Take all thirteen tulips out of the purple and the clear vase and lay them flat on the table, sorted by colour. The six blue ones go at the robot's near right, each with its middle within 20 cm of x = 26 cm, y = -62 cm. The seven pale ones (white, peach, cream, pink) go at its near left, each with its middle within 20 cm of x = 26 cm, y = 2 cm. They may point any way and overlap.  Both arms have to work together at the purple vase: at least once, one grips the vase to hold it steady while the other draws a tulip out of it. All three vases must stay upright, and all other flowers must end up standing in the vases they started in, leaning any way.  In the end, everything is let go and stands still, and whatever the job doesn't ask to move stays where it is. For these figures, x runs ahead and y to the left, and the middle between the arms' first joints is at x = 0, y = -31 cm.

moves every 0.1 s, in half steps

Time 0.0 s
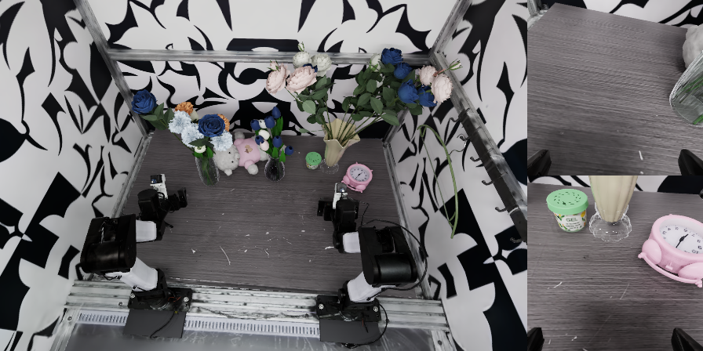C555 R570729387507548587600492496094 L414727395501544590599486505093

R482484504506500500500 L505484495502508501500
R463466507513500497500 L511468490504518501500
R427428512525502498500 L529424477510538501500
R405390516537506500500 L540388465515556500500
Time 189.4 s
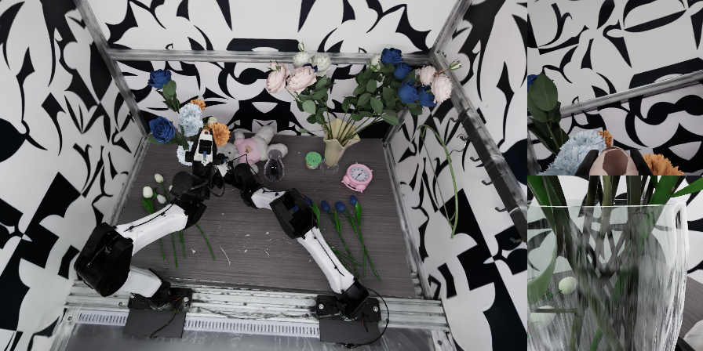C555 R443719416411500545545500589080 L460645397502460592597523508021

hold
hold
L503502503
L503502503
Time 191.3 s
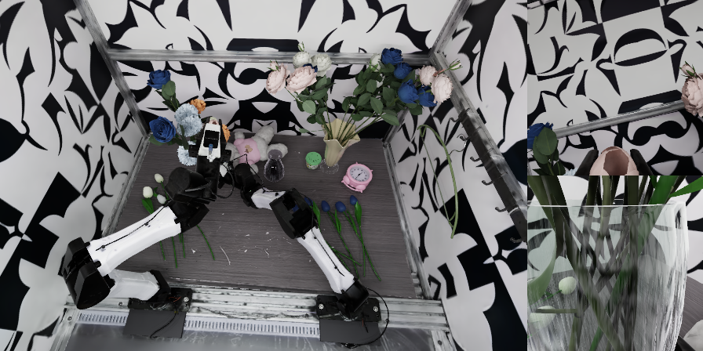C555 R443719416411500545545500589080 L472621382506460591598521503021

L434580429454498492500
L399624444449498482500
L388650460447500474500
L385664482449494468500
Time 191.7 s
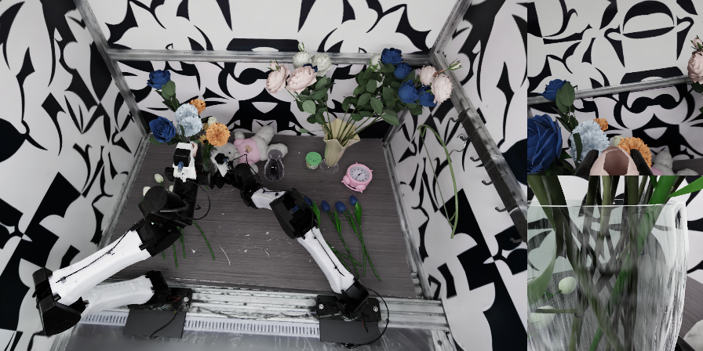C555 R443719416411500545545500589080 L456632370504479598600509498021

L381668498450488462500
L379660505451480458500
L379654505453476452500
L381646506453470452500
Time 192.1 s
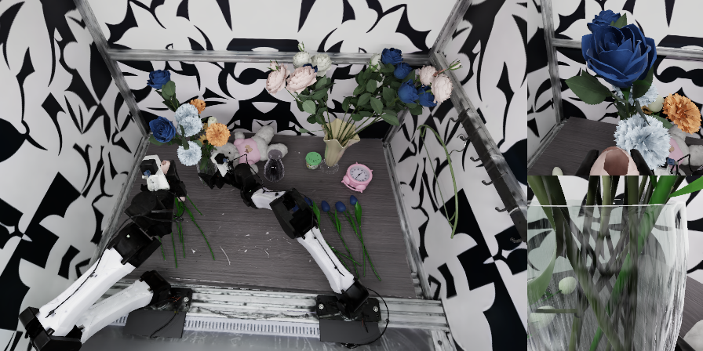C555 R443719416411500545545500589080 L436650370489497599599491511021

L384646502449464449500
L393640499448460453500
L402640495446460455500
L408628488446456455500
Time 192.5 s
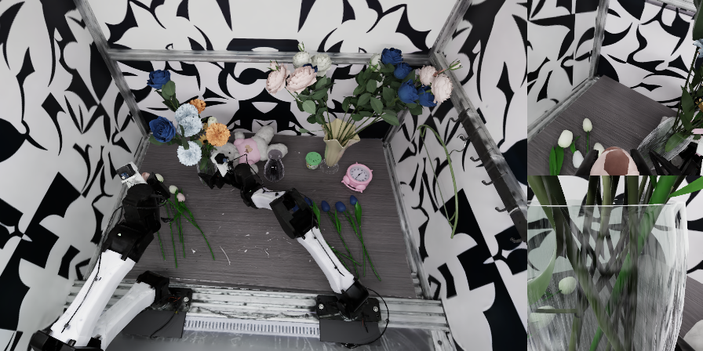C555 R443719416411500545545500589080 L414671371465528590587474542021

L408614482448452455500
L413606475447452457500
L417604470445450459500
L423604463442452462500
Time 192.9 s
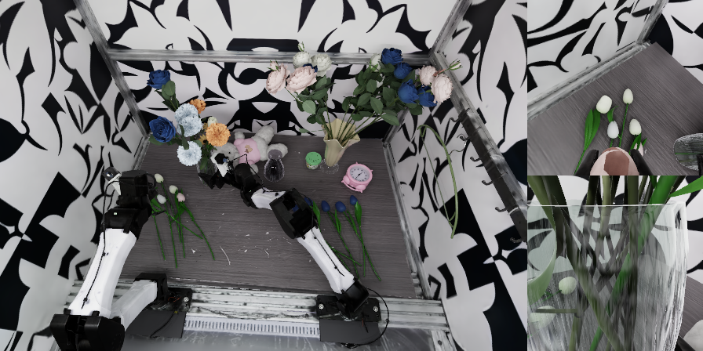C555 R443719416411500545545500589080 L398687371452559565566475571021

L428602458439454463500
L433602449437458465500
L436598446434460466500
L452602448444468471500
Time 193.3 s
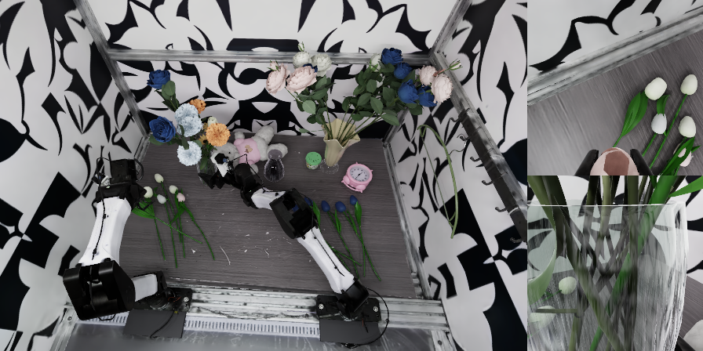C555 R443719416411500545545500589080 L385704367453583530545493589021

L467608452452476477500
L488612460471486484500
L496620468484492492500
L501626473491494496500
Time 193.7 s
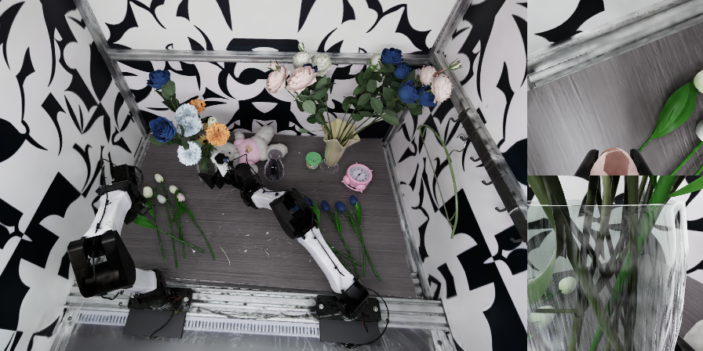C555 R443719416411500545545500589080 L384722362459590513539505592021

L497622487
L490600497504494501500
L489584503505494503500
L486554505507494504500
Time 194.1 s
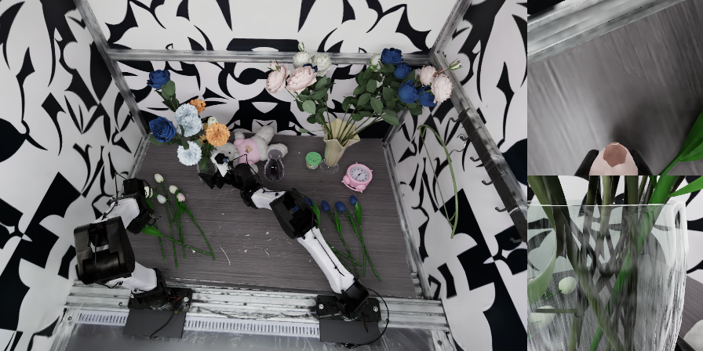C555 R443719416411501545545500589080 L384737360460591511539506592021

L487538501507494504500
L489520495505494503517
L490512489501494502517
L492510483498494501511
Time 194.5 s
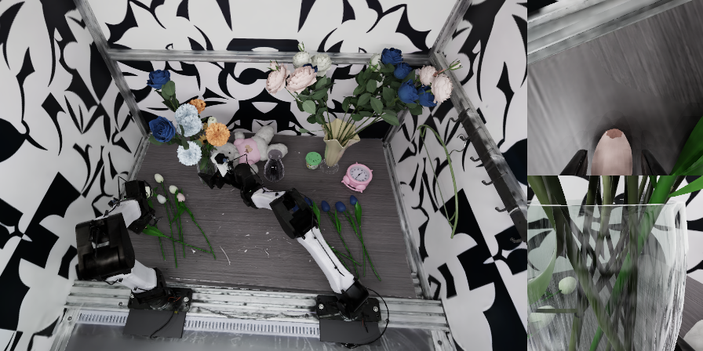C555 R443719416411501545545500589080 L383740363459590515539502592037

L495512478494494500500
L496514476494494500500
L496514474492494500500
L496512476494494500500
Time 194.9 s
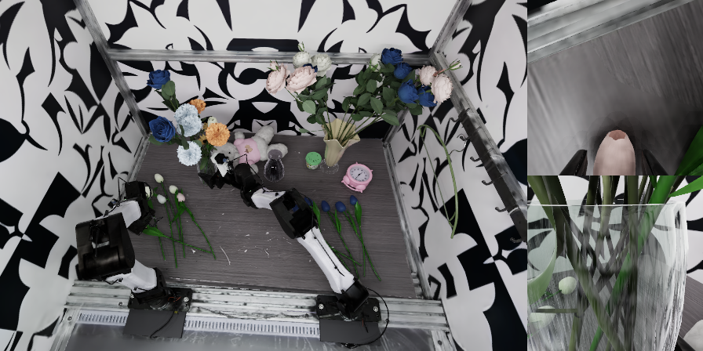C555 R443719416411501545545500589080 L383741363459590515538502592038

L496508482494496500500
L497504487
L498500491
L500500494
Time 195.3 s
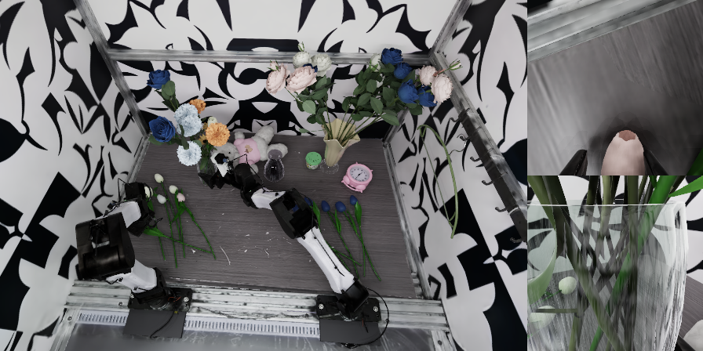C555 R443719416411501545545500589080 L383742361459590513537504593038

hold
hold
hold
hold
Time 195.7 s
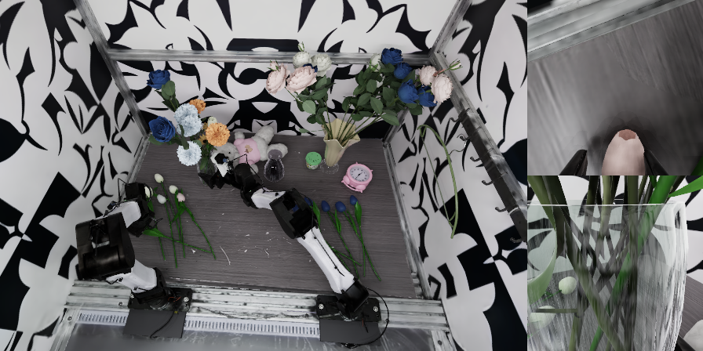C555 R443719416411501545545500589080 L383742360459590512537505593038

hold
hold
R501502498502498499514 L504482501
R501502498502498499514 L506466500
R513496491504498499510 L514436508501510498500
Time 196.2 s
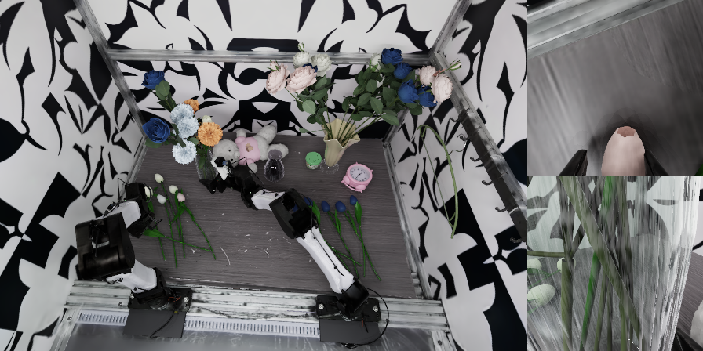C555 R444731415411513545546506589092 L383741359459591509536507593038

R522444487518498511500 L518408519501518496500
R545388479530498520500 L527412538499540489500
R567370474529500524500 L538434545492562481500
R565366480529500524500 L548464544486576474500
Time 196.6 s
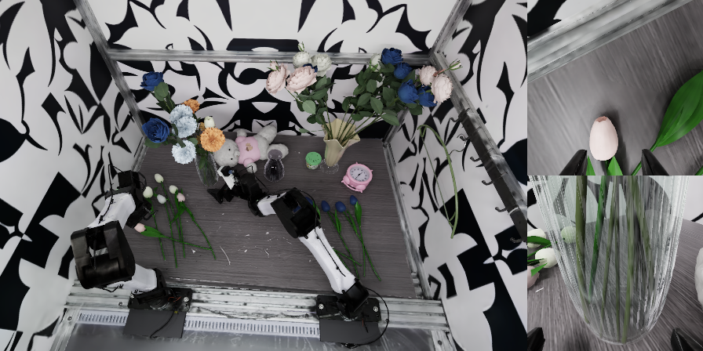C555 R452737408412519544546506589093 L385729365464592516550505586038

R547362494532498527500 L554476547485584469500
R534326497538494527500 L559484553488590466500
R532292488543490526500 L557484557493592465500
R543246495541484532500 L561482558501594463500
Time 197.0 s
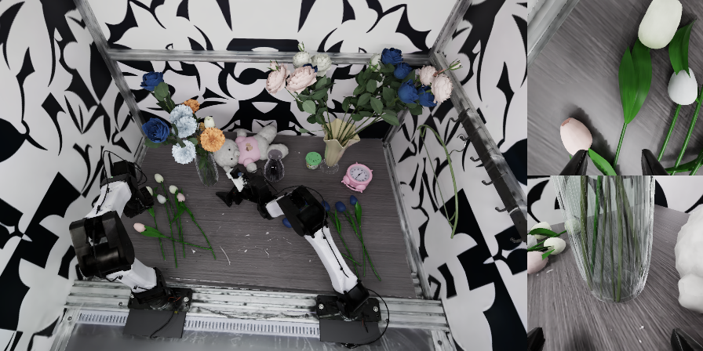C555 R461735405412521543545508589093 L391727373485597519580501560038

R550198507543478540500 L565480560506596460500
R552178530537476549493 L567480559513596458500
R556188538526474552493 L569480560519596458500
R536212543515478552486 L570478556526592457523
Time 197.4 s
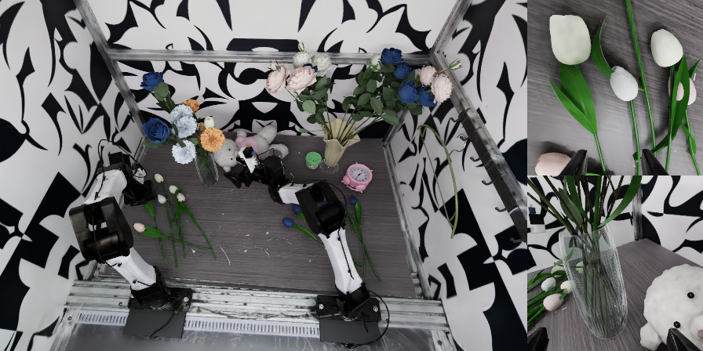C555 R470708412408509538539515591084 L398725381511597522596484522043

R517226544511482551486 L572474556530590456523
R499254529513488545486 L572472556536588456540
R490284516517494538486 L572470556541586455533
R490338497521496528486 L573468554548582453519
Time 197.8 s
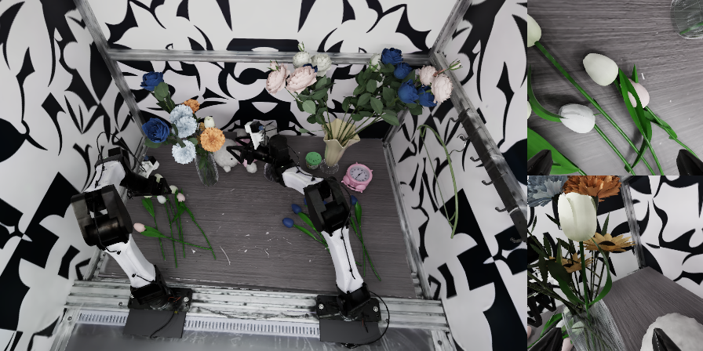C555 R472687421407498537535528590062 L406724389538590524592466481092

R497370489523496523486 L574464555553580450500
R498384485530496520491 L573460552559574449500
R498380483534496519500 L573458552563570448500
R498378483539496518500 L574454550567564449500
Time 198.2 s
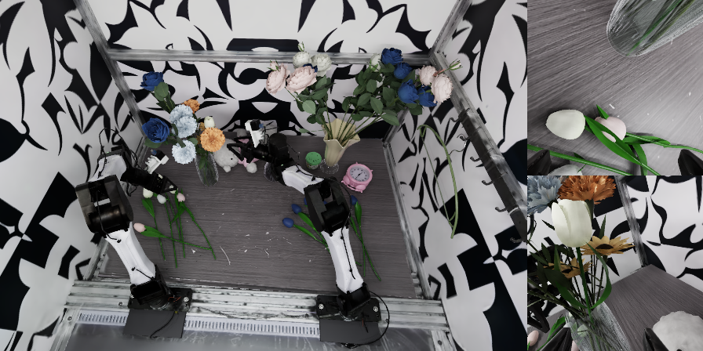C555 R472687422407499537534533588050 L413723397562574524572458444093

R498378483539496518500 L573452552571560449500
R498382483539498518500 L575450553576554448500
R502396484535498515500 L575448553576550446500
R504414485529498514500 L587446554581546445500
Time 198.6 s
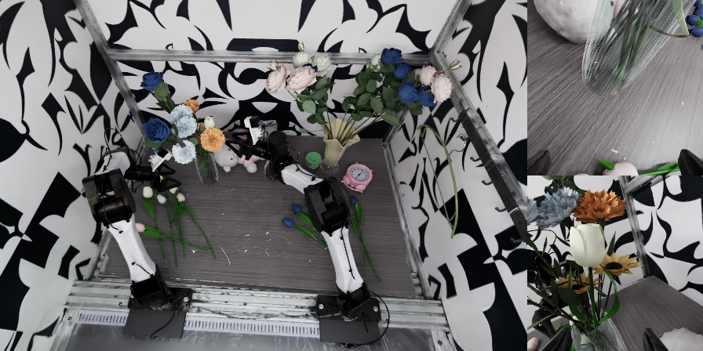C555 R471681421407493535532528590050 L421721405581553525546468417093

R506426487524500510500 L593442556585542446500
R507436489520500509500 L583444545573534451500
R506454493515500506500 L567444536561524458500
R503478497507500504500 L542450521542512468500
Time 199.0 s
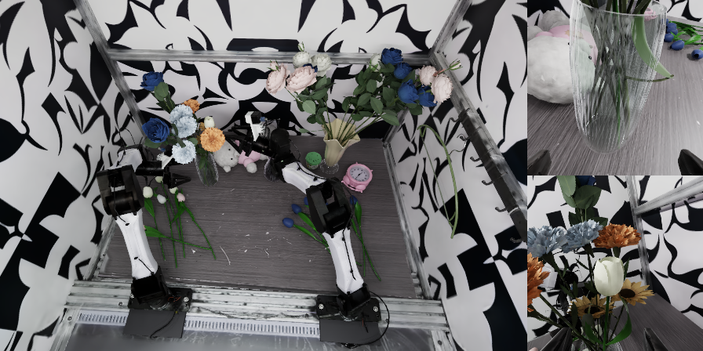C555 R471672419407486534530521593050 L430719411592533522527488404093

L524456510526506474500
R501518504 L517464507516502479500
R501520504 L513470506509500482500
R501520504 L514476504507500483500
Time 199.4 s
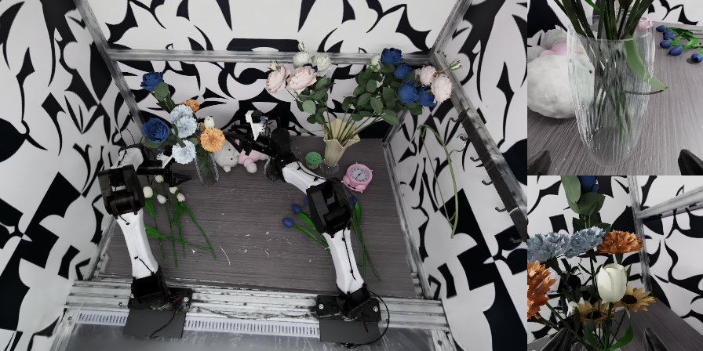C555 R471670419407484533530519593050 L432716412594526522524496403093

R501518504 L514478504505500483500
R499518504 L512480503504500486500
R499518504 L510486503501500488500
R499518504 L506488502502500494500
